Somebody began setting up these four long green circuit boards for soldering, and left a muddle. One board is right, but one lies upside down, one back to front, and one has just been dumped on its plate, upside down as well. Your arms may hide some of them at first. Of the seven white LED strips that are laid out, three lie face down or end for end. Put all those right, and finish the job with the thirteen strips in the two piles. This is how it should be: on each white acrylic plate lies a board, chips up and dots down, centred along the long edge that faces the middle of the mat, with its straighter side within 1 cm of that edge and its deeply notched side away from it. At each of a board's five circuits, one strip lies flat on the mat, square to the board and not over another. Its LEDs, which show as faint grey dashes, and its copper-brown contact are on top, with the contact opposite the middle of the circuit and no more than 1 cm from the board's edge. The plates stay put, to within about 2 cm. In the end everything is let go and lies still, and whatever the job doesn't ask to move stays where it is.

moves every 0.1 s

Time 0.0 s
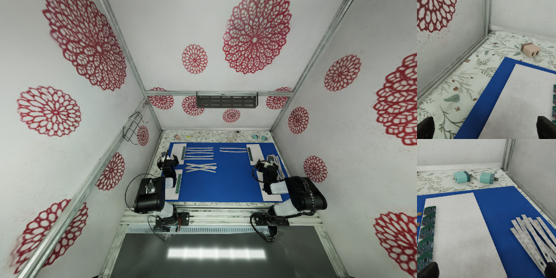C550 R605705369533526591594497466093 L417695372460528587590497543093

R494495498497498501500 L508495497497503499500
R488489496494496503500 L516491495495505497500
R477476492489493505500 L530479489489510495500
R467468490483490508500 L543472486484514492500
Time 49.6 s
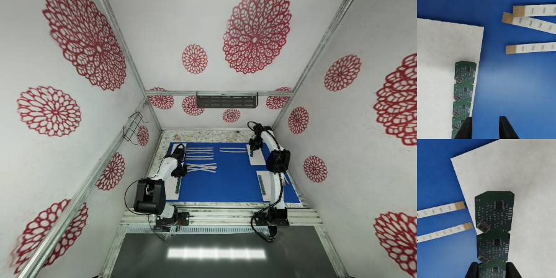C550 R585711395498600507594504466023 L448706340502600504598497517024

R522501489493576501500 L542497536497440499500
R522500491494579502500 L542495538498436499500
R521499492495581502500 L542495538498435499500
R518501492496574501500 L539496535498436499500
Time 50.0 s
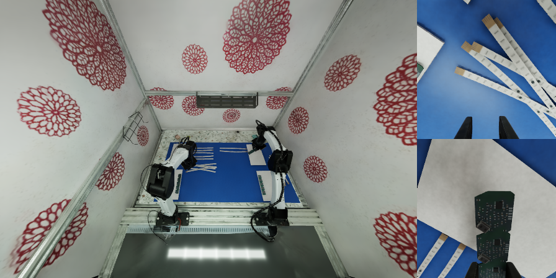C550 R591711397498600505541505409023 L464705358501600506571495570024

R515503492496567501500 L537497531497439499500
R511510492496548500500 L529498522496448499500
R509515494497532499500 L522500515496456500500
R507515495498519498500 L511501504495469500500
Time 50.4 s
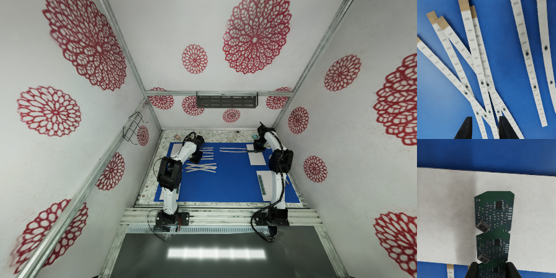C550 R594715397498600502499502400023 L473704368500600507532493595024

R506513497499511498500 L504502498495479501500
R506509498500507498500 L499502494495487501500
R506508499500505498500 L498503494496493501500
R506506498500504498500 L499503494496496501500
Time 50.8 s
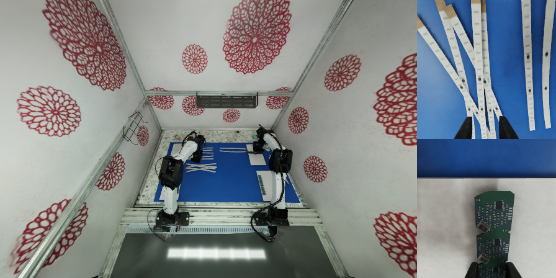C550 R594720397498600502494501400023 L473703369500600506520494598024

R506504497500504498500 L499504494496497501500
R506504496499504498500 L499504495496498501500
R506502496499504498500 L499503495497499501500
R506500497499503498500 L499501497
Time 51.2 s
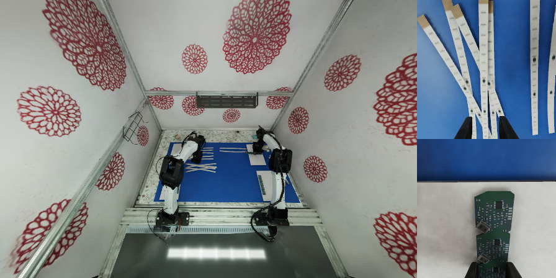C550 R594722397498600502493502400023 L473704368498600503518497598024

R506500496499503498500
R506500496499503498500
R505500496499503498500
R506500495499503498500
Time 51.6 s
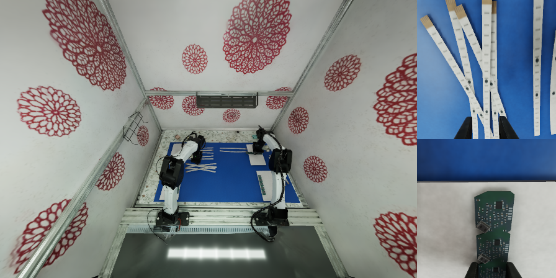C550 R594722397498600502493502400023 L473704367498600502518498598024

R506500495498503498500
R506500495498503498500
R506500496499503498500
R505500496499502498500
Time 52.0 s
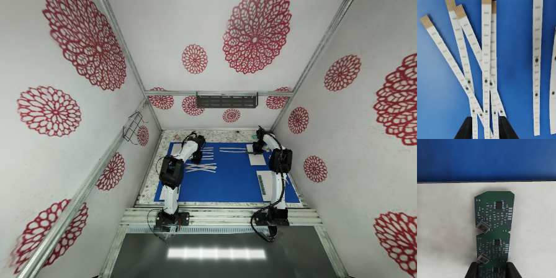C550 R594722397498600503492503400023 L473704367498600502518498598024

R505500496498502498500
R505500496498501498500
R505500496498501498500
R502500497
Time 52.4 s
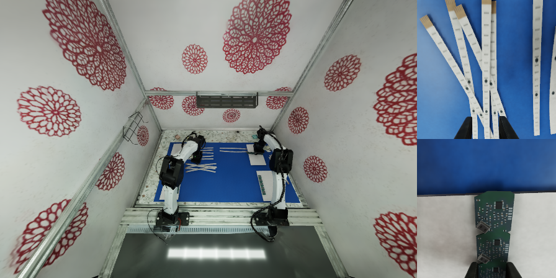C550 R596722397500600502490502401023 L473704367498600502518498598024

R498500498
R495500499
R496500500
R497500501
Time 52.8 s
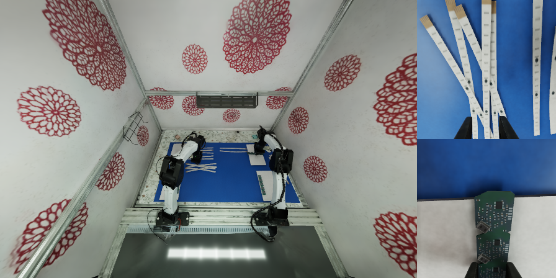C550 R597722396500600501489501401023 L473704367498600502518498598024

R498500501
R498500501
R498500501
R498500501
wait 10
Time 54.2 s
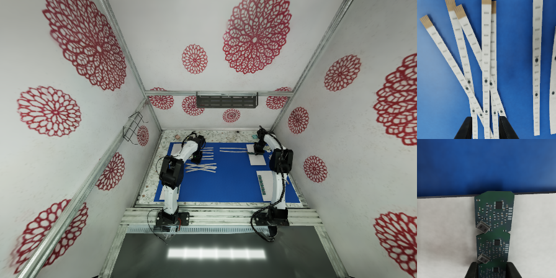C550 R596722396500600501490501401023 L473704367498600502518498598024

R501500501500500500518 L496505501500499497500
R501500501500500500518 L491510503499499495500
R501500501500500500513 L486521504499500492500
L480530504498500491500
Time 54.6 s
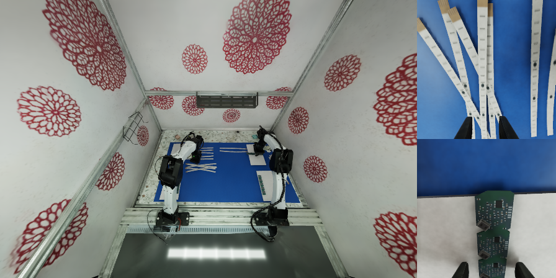C550 R596722396500600502490502401041 L470707368503600502516498599024

R500495501 L485534503499501492500
R500491501 L493532505501502494500
R500482500 L500528503501503496500
R500477498 L501525499
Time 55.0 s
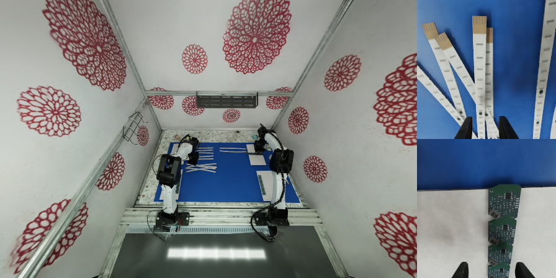C550 R596718398500600504490504401041 L467713370508600503516496599024

R500479496497488499500 L500520496498501499500
R501485493496477499500 L499517494
R500498490494456497500 L498514495
R501506489493440496500 L498513494497500501500
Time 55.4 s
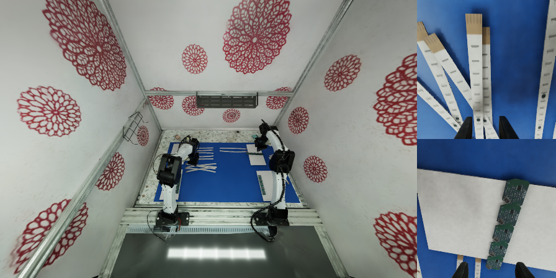C550 R596709399500600506514506401041 L468716370509599504517495598024

R501510491494428496500 L497513494497500501500
R502509493496422496500 L497512493496500501500
R502507494497419496500 L498512493496500501500
R502506495498417496500 L498510494497500501500
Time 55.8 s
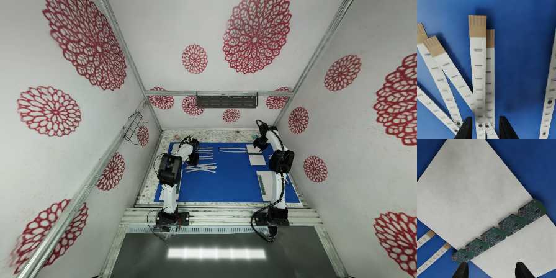C550 R595710395500600505569503428041 L467717370509600502517496598024

R502506495498416496500 L498506496
R503506495497416496500 L499502498
R503506495497416496500
R503506495497416496500
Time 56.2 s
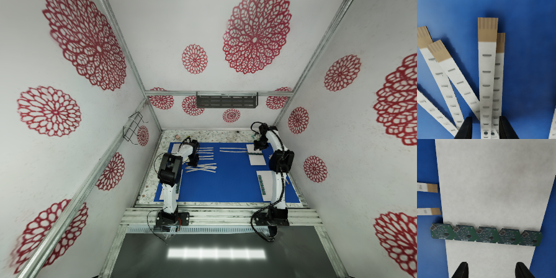C550 R597710392500600505600500508041 L467719368509600500517498599024

R503506496498416497500
R503506497498416497500
R503506497498416497500
R503506497498417497500
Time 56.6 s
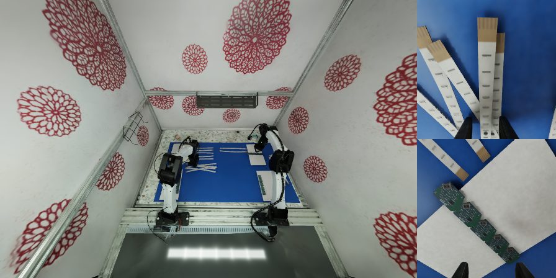C550 R600710391500600505564497577041 L467719368509600500517498599024

R503506497498431498500
R502506497497444498500
R502506497497464499500
R502506497498478499500
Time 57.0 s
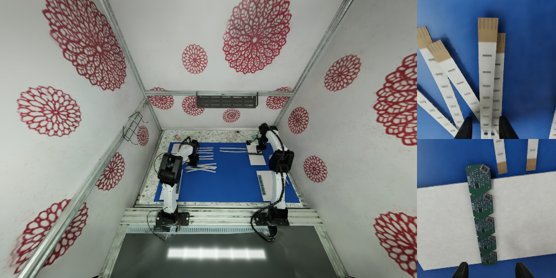C550 R602710392499600505518496598041 L467719368509600500517498599024

R502507496497489500500
R501507495497494500500
R501507495497497500500
R501507495497498500500
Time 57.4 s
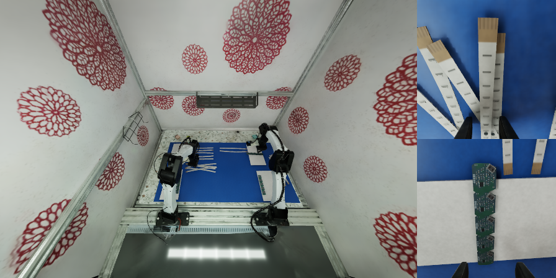C550 R602710392499600505511496599041 L467719368509600500517498599024

R501507495497499500500
R501506496
R501505497
R500504498
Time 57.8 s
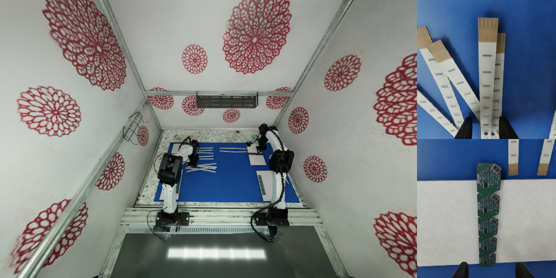C550 R602711392499600503509497600041 L467719368509600500517498599024

R500503498
R500502499
hold
hold
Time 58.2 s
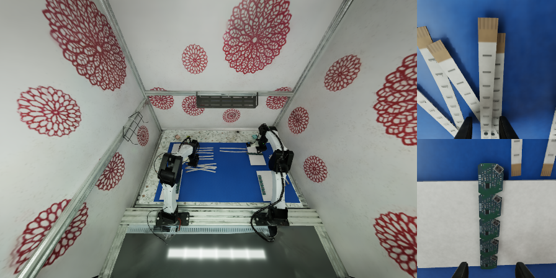C550 R602712391499600502509498600041 L467719368509600500517498599024

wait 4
R497502501
R494506501
R493512501 L500499501
R492516502 L500498500
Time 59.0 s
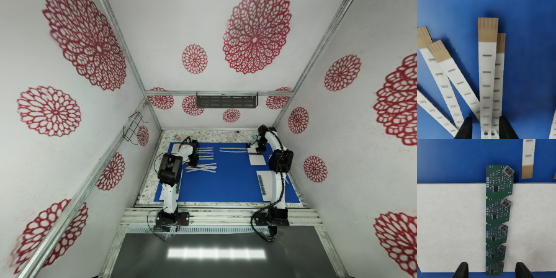C550 R601715389499600499509502600041 L467719368509600500517498599024

R493514506503501500500
R494511509505501500500
R497507510506501500500
R498507509505501500500
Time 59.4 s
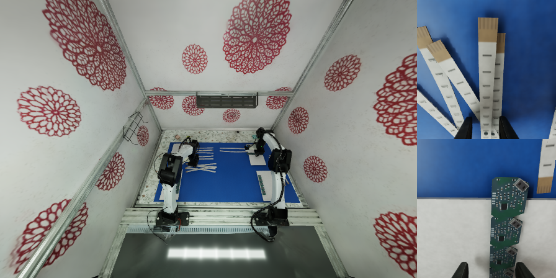C550 R600721388499600497510503600041 L467719368509600501517498599024

R498503509505501500500
R498501510506501500500
R498501508505501500500
R498501507504501500500
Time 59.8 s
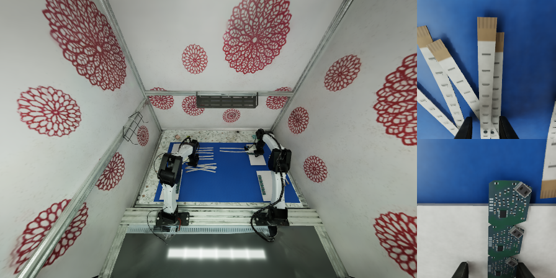C550 R600723389499600498510502600041 L467719368509600501517498598024

R498499508505501500500
R498499508505501500500
R498499508504501500500
R498499508504501500500
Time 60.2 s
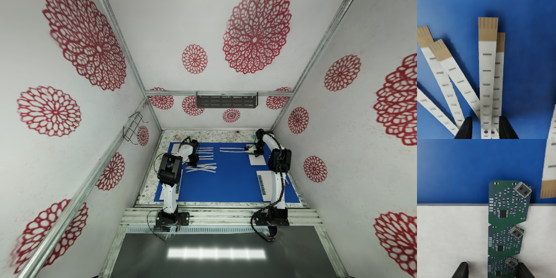C550 R600723389499600498510502599041 L467719368509600501517498599024

R498499508504501500500
R498499508504500500500
R498499506503500500500
R498499506503500500500
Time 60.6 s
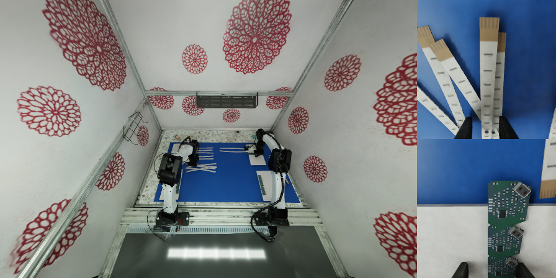C550 R600723389499600498511502599041 L467719368509600500517498599024

R498499506503500500500
R498499506503500501500
R498499506503499501500
R498499506503499501500
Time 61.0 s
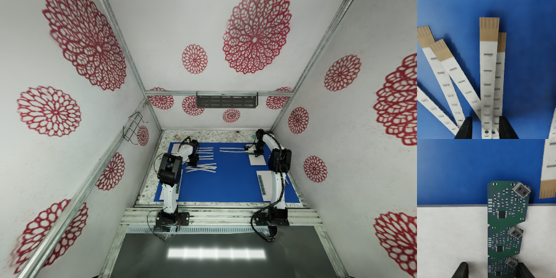C550 R600723389500600499511501599041 L467719368509600500517498599024

R498499506
R498499506
R498499504
R499499498
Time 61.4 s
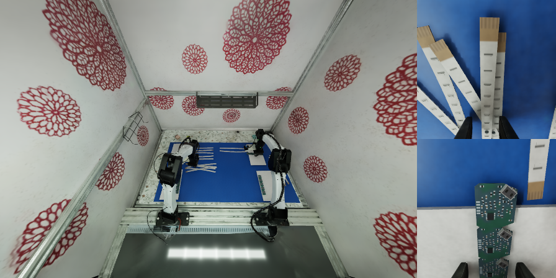C550 R600723391500600502510498599041 L467719368509600500517498599024

R499499498
R499499498
R499499498
R499499498
R499499498
R499499498
R499499498
R499499498
R499499498
R499499498499501501485 L500500501500500500489
R499499498499501501485 L500500501500500500489
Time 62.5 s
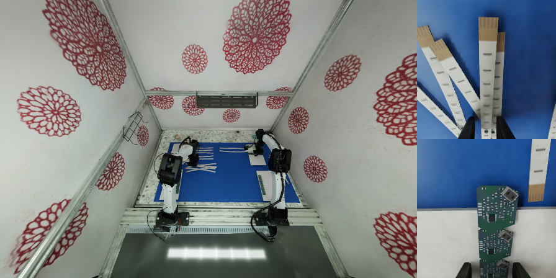C550 R600723391499600502510498599036 L467719368509600501517498599020

R500499499499501500482 L500500501500500500488
R503499498499500498490 L500501500499500500494
R504495499499500498494 L500496500
R504490499499500497495 L500492501
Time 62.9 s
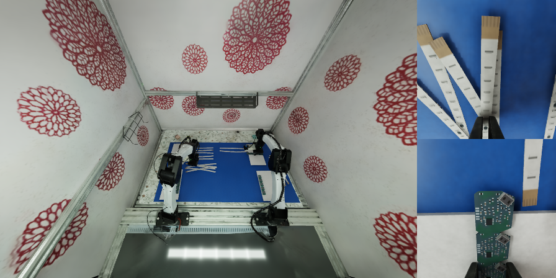C550 R599723392497600503510497599023 L467717369509600501517497598006

R504480499499501498495 L500482501
R504472499498501498505 L500475500
R503471495497511498500 L499475499
R501477491495521498500 L499478497
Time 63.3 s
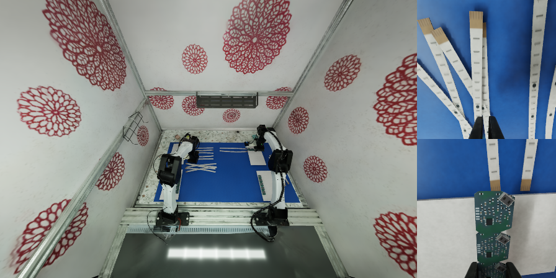C550 R599714396497600509514491599023 L468711371509600502517496598006

R498491485491540500500 L498487494
R495497484491556500500 L498494494
R494502485492567501500 L498498495
R494506485492574501500 L499499497
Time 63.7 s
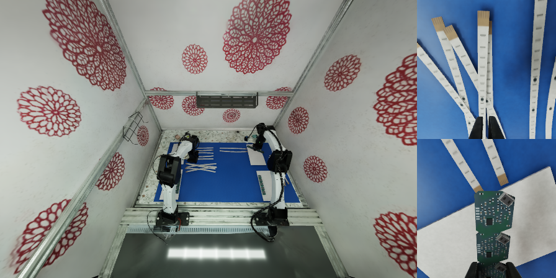C550 R594710394498600508559495581023 L467709370509600500517498599006

R495505487493577500500 L499499499
R495503487493579500500
R495504489494572500500
R496506491495565499500
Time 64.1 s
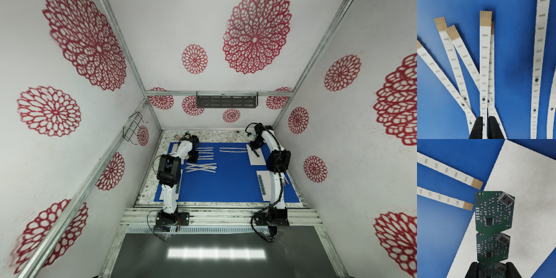C550 R589710393499600505597500524023 L467709370508600500517499599006

R498512494497546498500
R498517495499530498500
R500515498500517497500
R501505504504509497500
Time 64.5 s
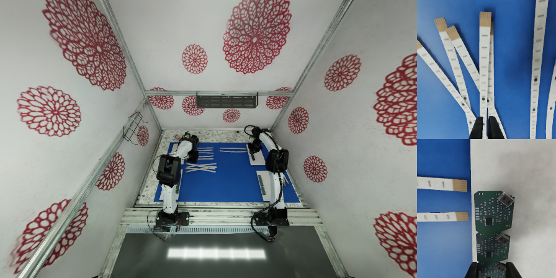C550 R586718390499600500600501495023 L467708370508600500517499599006

R503493509506505497500
R504491506505503497500
R505490503503503497500
R505490501502502497500
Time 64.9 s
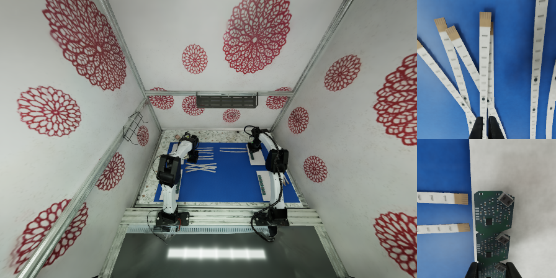C550 R585719392499600503600501493023 L467708370508600500517498599006

R505490500502502497500
R505490499502502497500
R504490499502501497500
R504493500
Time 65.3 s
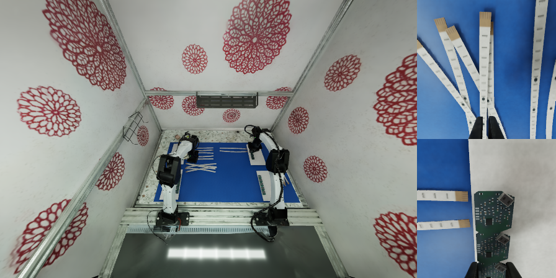C550 R586716392500600505600500491023 L467708370508600500517498599006

R503497500
R502502499
R501502499
R500502499
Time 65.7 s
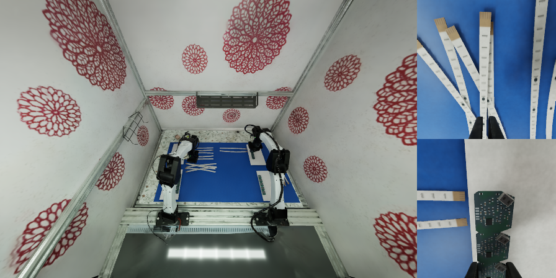C550 R586715392502600506600499491023 L467708370508600500517498599006

R500502499
R500502499
R499502499
R499502499
R499502499
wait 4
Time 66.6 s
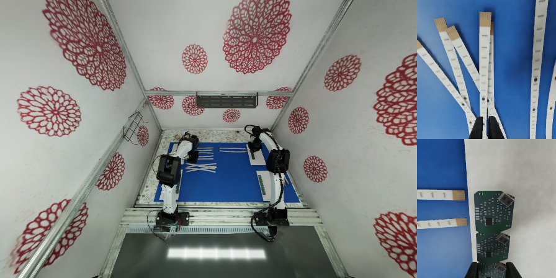C550 R586716392502600505600499491023 L467708370508600500517498599006

R499502500 L503497498500501500518
R499504500499500500500 L506494497500501500518
R497507501498500500500 L508490495500501500510
R496510501497500500500 L509486494
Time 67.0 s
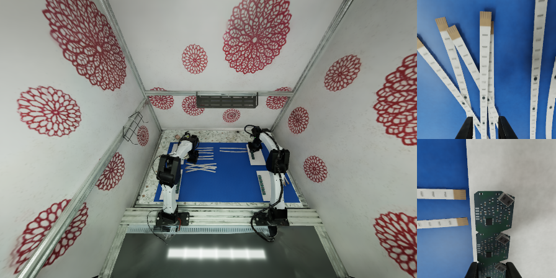C550 R586716392502600505600499492023 L467708370508600500517499599023

R496513502497500500500 L509487494
R496517501496501500500 L508490495
R497518500496501500500 L505495495
R499516500497501500500 L503498496
